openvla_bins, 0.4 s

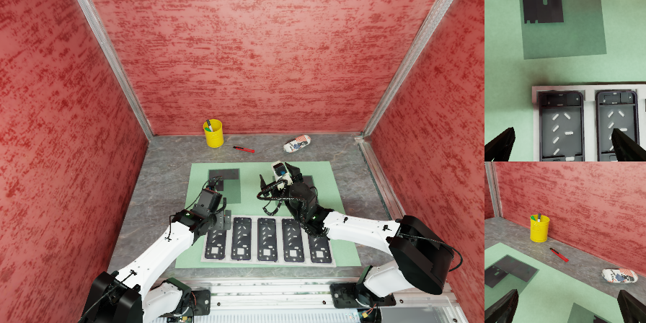R 116 38 808, -34 -65 68, 90 -43 4, 94. L -103 210 832, 11 17 98, 99 -1 -11, 95. Camera 883, -2 -61 -79

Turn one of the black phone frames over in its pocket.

129 128 129 128 128 129 254 128 133 135 128 128 129 255
